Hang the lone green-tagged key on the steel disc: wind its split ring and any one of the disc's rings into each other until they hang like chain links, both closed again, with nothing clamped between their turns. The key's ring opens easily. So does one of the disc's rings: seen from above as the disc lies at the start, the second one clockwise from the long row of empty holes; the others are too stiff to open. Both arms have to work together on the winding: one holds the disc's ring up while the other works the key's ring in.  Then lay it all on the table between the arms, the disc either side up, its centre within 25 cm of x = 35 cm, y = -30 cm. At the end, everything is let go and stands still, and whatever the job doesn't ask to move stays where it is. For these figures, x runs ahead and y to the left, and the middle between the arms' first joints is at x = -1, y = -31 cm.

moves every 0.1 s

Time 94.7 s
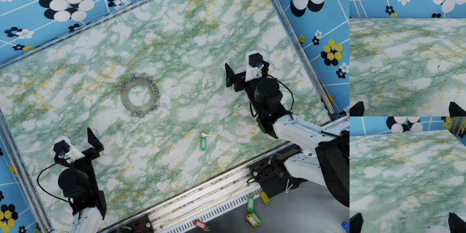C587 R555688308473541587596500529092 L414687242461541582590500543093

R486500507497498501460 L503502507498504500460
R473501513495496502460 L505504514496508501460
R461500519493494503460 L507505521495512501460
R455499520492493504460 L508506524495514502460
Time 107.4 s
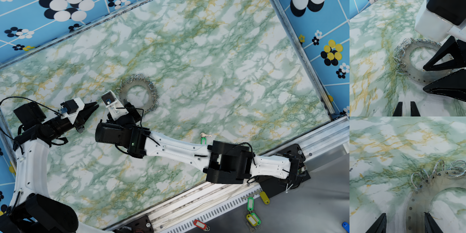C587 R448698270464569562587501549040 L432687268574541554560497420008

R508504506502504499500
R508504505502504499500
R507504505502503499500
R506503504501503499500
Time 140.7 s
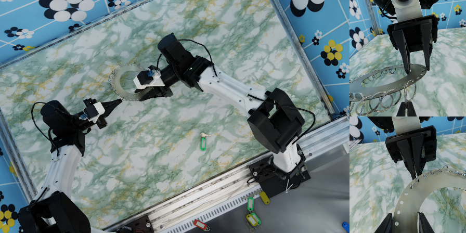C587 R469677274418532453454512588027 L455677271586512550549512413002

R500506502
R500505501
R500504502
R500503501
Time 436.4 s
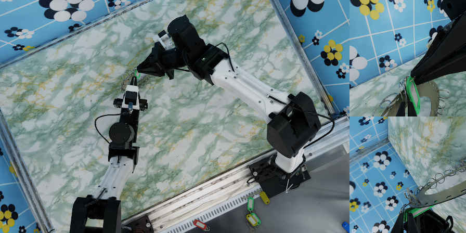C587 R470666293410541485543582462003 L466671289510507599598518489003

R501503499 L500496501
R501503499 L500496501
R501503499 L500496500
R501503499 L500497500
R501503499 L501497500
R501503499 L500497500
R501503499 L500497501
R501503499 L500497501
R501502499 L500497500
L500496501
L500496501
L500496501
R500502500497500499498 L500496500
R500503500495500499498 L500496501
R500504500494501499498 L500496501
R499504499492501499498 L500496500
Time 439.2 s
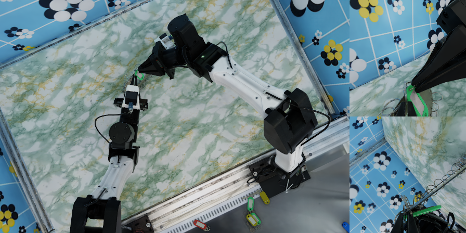C587 R470668294410540481544576453003 L467669289511505599598518488002

R499498498
R499498498 L499502499
R499498499
R499498499
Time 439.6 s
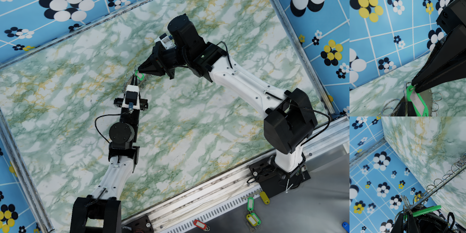C587 R471668294410540481544576452003 L467669289511505599598518488002

R499498499
R499498499
R499498499
R499498499
R499499500509499500498
R499500502516497500498
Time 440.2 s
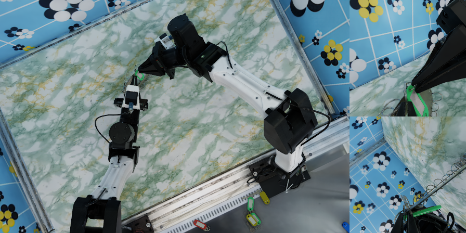C587 R470669294411541481545577454003 L467669289511505599598518489002

R499499503523496499498
R499498503527496499498
R501497504529497498498 L501502499
R502496504531497498498 L502502499
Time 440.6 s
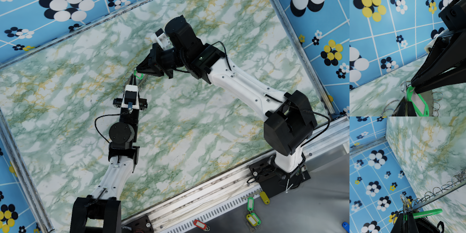C587 R469668294411544486546585474003 L466669289509505600598518491002

R504496504532497498498 L503502499
R504495504532497498498 L503502499
R504494504533497499498 L503502499
R503493504533497499498 L503502499
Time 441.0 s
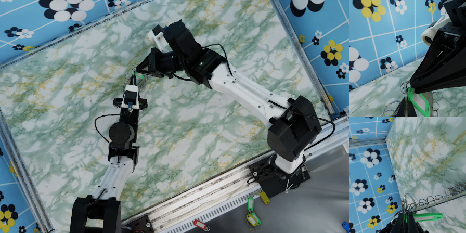C587 R469668293412548494548588500003 L466669289509505599598518490002

R503493504533496500498 L502502499
R503492505533496500498 L501502500
R503491504533496500498 L501502500
R503490504533496500498 L501502500
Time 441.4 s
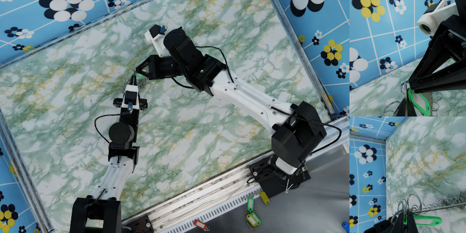C587 R469668293413549503548584526003 L466669289510505599598518490002

R503490504533497500498 L501502500
R503489503533496500498 L501502500
R503489503533496501498 L501502500
R503488503533496501498
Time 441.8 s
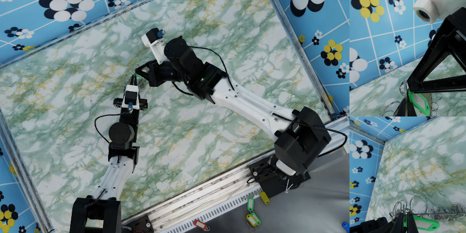C587 R469667293413547513547573550003 L467669289510505599598518489002

R503488503533496501498
R503487502533496501498
R503487502533496501498
R503487501532495501498
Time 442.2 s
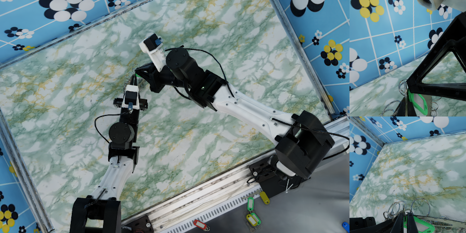C587 R469667292412543522545555571003 L467669289510505599598518489002

R503486500532495501498
R503486498532494501498
R503486497532494501498
R503486497532494501498
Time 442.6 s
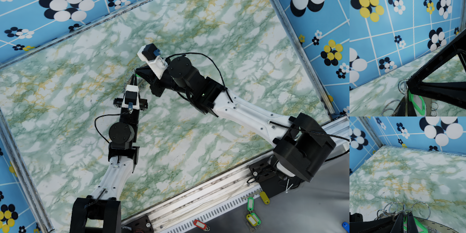C587 R469667292412537529542532585003 L467669289510505599598518489002

R503486498524496501498
R503486498516497502498
R503486498509498502498
R503487497506498502498
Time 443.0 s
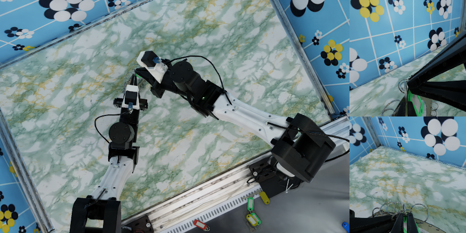C587 R469667292412534533540520589003 L467669289510505599598518489002

R503487497504498502498
R503487497503498503498
R502487497502498503498
R501488497501498503498
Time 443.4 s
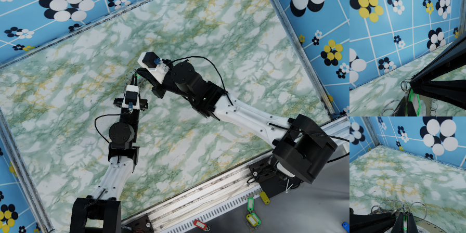C587 R470667292412534534541518589003 L467669289511505599598518488002

R499488497501498503498
R498489497501498503498 L498501500
R498489498501498503498 L498501500
R498490498501498503498
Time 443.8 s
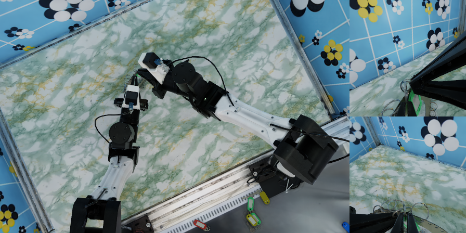C587 R471666292412534533540518590003 L467669289511505599598518488002

R498490499501499503498
R498491500501499503498
R498491501501499503498
R498492502
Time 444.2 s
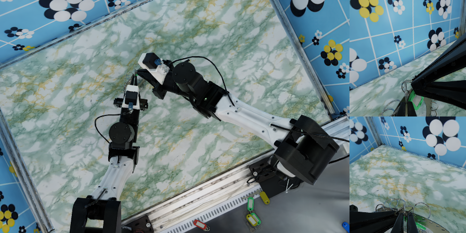C587 R471666291411534531539518590003 L467669289511505599598518489002

R498492502
R498492502
R498492502
R498492502
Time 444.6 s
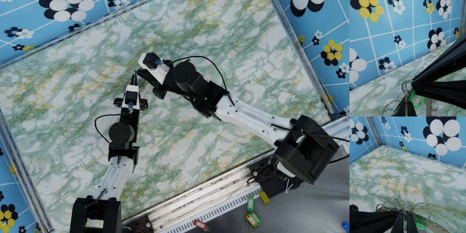C587 R471666291411534531539519590003 L467669289511505599598518489002

R498493502
R498493502
R498493502
R498493502
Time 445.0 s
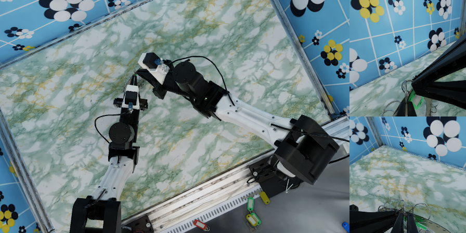C587 R470666291411533531538519590003 L467669289510505599598518489002

R498494502 L501502500
R499494502 L501502500
R499494502 L501502500
R499495502 L501502500
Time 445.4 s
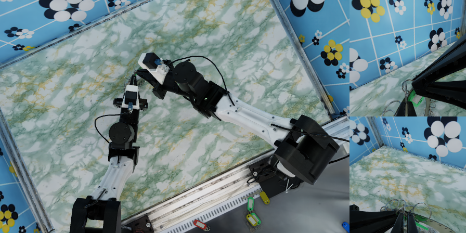C587 R470665291411533531538519591003 L466669289510505599598518489002

R499495502 L501502500
R499496502 L501502500
R499496502 L501502500
R499496502 L501502500
R499496502 L501502500
R500497502 L501502500
R500498502 L501502500
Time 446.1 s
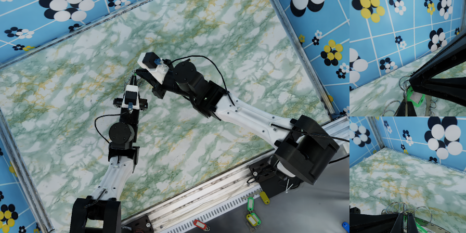C587 R470664291410531531537518591003 L466669289510505599598518489002

R501500502 L500502500
R501501502 L500502500
R501501502 L500502500
R501501502 L501502500
L501502500
L500502500500500500514
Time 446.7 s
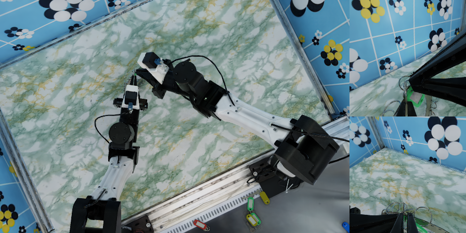C587 R470664291410531531537518591003 L467669289510505599598518489004

L500502500500500500510
L500502500500500500505
L500504500
L499505500
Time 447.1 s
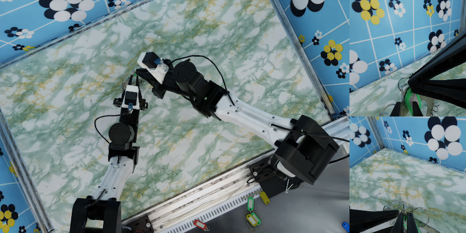C587 R470664291410531531537518591003 L467668289511504599598518489013

L499505500
L499505500
L500505500
L500505500
L499504495
L498504490
R501500500 L498501483
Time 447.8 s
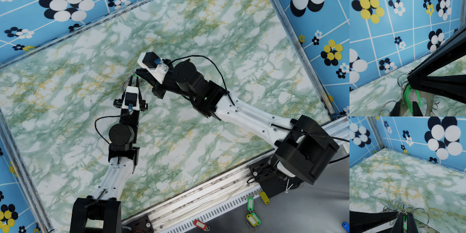C587 R470664291410531531537518591003 L467670287511505599598518489013

R501498500 L498497480
R501497500 L499487480
R501497500 L499482487503499500500
R501496500 L499482489503499500500
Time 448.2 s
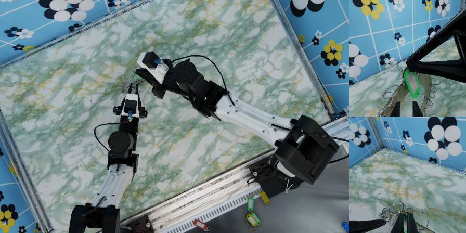C587 R470664291410531531537518591003 L466670283511506599598518488013

R501496500 L499487490
R501495500 L498490489
R501494500 L498490489
R501493500 L498489489
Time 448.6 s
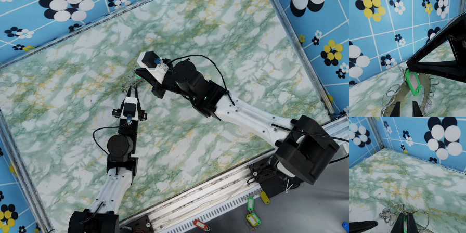C587 R470664291410531531537518591003 L466668280511506599598518489013

R501493500 L498489489
R501493499 L499490491
R501493500 L499493494
R501493500 L499495496
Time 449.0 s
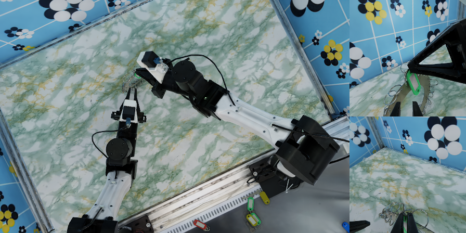C587 R470663291410532531538519591003 L466666279511505599598518489013

R501493500 L499497496
R501493499 L499497496
R501493500 L499497496
R500495500 L499496497
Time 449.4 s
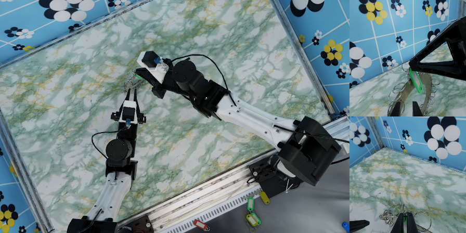C587 R470663291411533531538519591003 L466666278510505599598518489013

R500496500 L500498499
R499496500
R499496500 L501503500
R499496500 L500503500
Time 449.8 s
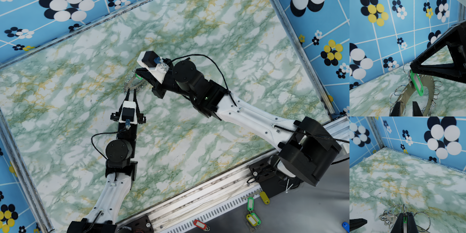C587 R470663291411532531538519591003 L466665278510504599598518490013

R499497500 L500503500
R499497500
R500498500
hold
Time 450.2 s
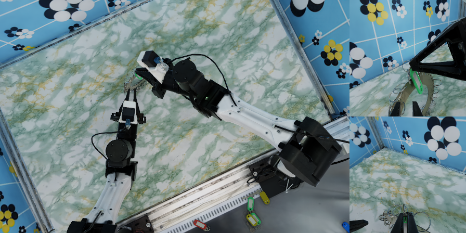C587 R470662291410532531538519591003 L466665278510505599598518490013

hold
hold
hold
hold
hold
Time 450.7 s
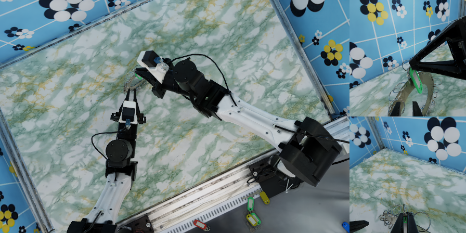C587 R470662291410532531538518591003 L466665278510505599598518490013

hold
hold
hold
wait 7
R503505496 L500494486
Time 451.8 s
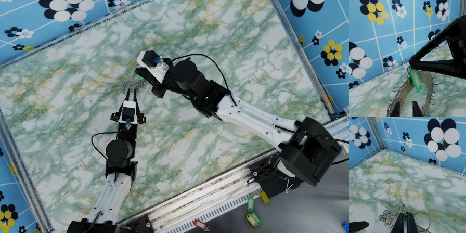C587 R470661291410531531538518591003 L466666277510505599598518490013

R506508492 L499488473
R507510491 L500483471
R513511484499501495498 L490478480497503502500
R518510478499501491498 L480485488491506504500
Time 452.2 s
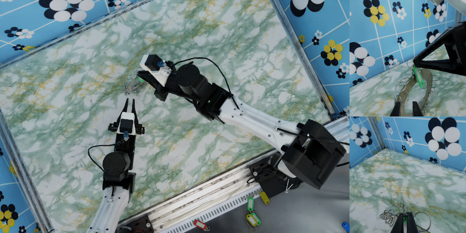C587 R472662288410531531538518591003 L464661269511507599597519488013

R525512471499501488498 L474496483483509505500
R529517468498501486498 L471502477479511504500
R531528468498501484498 L481503469478514501500
R531539469497502482498 L487502464478516499500
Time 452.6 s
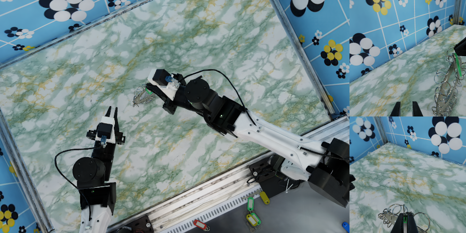C587 R479660278412537531539515591003 L453659262515523596596520480013

R524539478497501484498 L496503472483513498500
R522539481497501484498 L501502468484513495500
R523540482498502484498 L502500464485513493500
R523541482498501484498 L500495464487511493500
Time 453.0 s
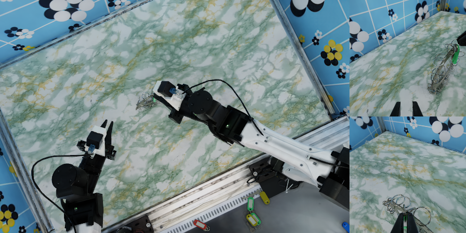C587 R484664272416543532541512590003 L450660252525536590594512469013

R523546481497501483498 L501487462490510493500
R523549483497501483498 L508486460491511491500
R523550483497501482498 L508487458491510490500
R523554482496501481498 L508490470493508492500
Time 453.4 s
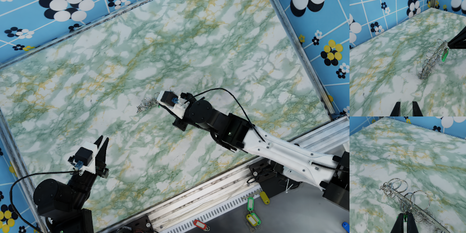C587 R488671267420550532542510590003 L449656240533541585593503463013

R523556482497501480498 L509492483495507495500
R523558484497501479498 L508495493497505496500
R523561486497501478498 L505494497499503498500
R518558488497502478498 L503492499
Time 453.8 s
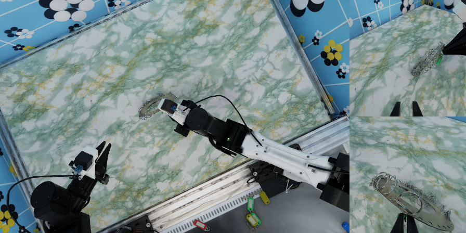C587 R490678263425557532543506590003 L450657237537543582592498460013

R515559487496502476498 L502491500
R513558485496501479498 L501491500
R512552487496502483498 L501492500
R509538492498502488498 L500496500
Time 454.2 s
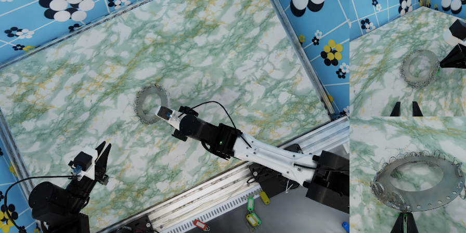C587 R491688259432566531543502590003 L451655237539543582591498458013

R508534493498502490498 L499498500
R508533494498502491498
R508534493498502492498
R509534493497502492498
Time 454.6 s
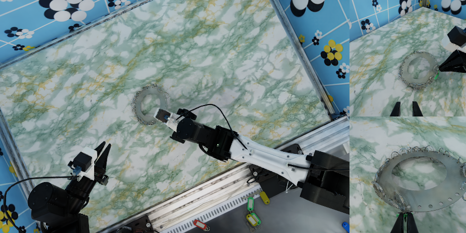C587 R490689257432567531543502590003 L451655237539542582591498458013

R511532494497502492498
R511534495497502491498
R511536494498502491498
R511537494498501490498
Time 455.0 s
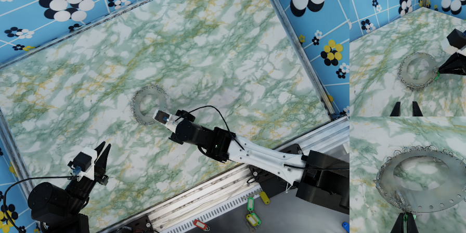C587 R489690256432566532544502590003 L451655237539542582591498458013

R513535495497501490498
R515534497497501490498
R516534497497502489498
R517534497497501489498
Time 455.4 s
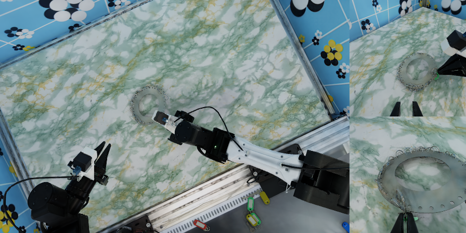C587 R488690256431565532544502590003 L451655237539542582591498458013

R517534497497501489498
R518533496497501488498
R519533495496501488498
R520531495496501487498
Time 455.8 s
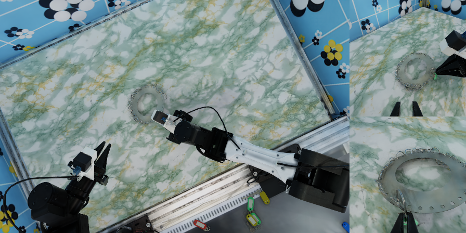C587 R486691257429562533544502590003 L451655237539542582591498458013

R521530494496501487498
R521529494496501487498
R521529494496501487498
R521529494496500487498
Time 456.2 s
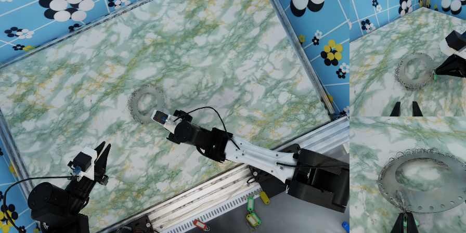C587 R486691257429562534544502590003 L451655237539542582591498458013

R521529494496500487498
R521529494496500487498
R521529494496500486498
R521529494496500486498
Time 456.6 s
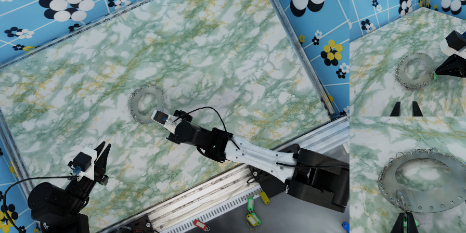C587 R486691257429562534544503590003 L451655237539542582591498458013

R521529494496500486498
R521529494496500486498
R500500500500500500498
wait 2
R502501499
R502502499
R504500498
R505497496
R508496494
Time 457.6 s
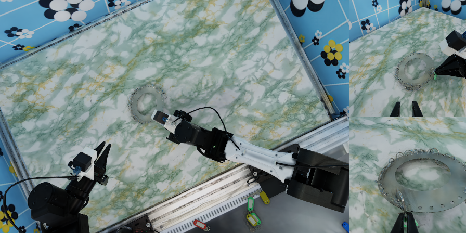C587 R486691257429561534545502589003 L451655237539542582591498458013

R510495492
R509495493
R508495493
R507495493
